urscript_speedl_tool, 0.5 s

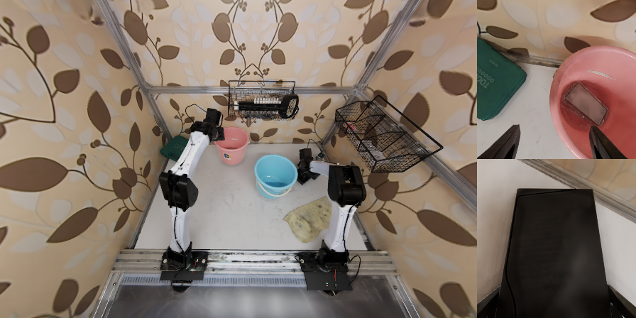R 472 785 549, 57 72 40, 57 0 -82, 93. L -137 546 608, -9 73 67, 99 -2 15, 69. Camera 798, 0 78 63, 100 0 0

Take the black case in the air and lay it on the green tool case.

speedl(in_tool([0.002, 0.000, -0.002, 0.00, 0.01, 0.00]), a=5) # right
rq_move(91) # right
speedl(in_tool([-0.001, 0.000, 0.001, 0.00, 0.00, 0.00]), a=5) # left
rq_move(63) # left
